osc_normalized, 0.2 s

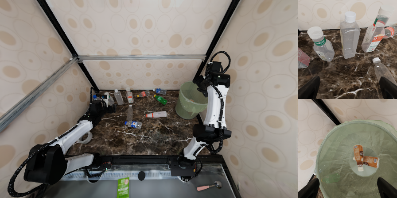R 410 -442 366, 58 -33 -74, -77 -53 -36, 94. L 396 264 178, 86 -9 -50, -11 -99 0, 94. Camera -59 -59 799, 64 -1 -77, -1 -100 1

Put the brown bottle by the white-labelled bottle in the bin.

[0.000, 0.001, -0.002, 0.003, 0.006, 0.001, -0.99, 0.000, 0.000, 0.000, 0.000, 0.000, 0.000, -1.00]
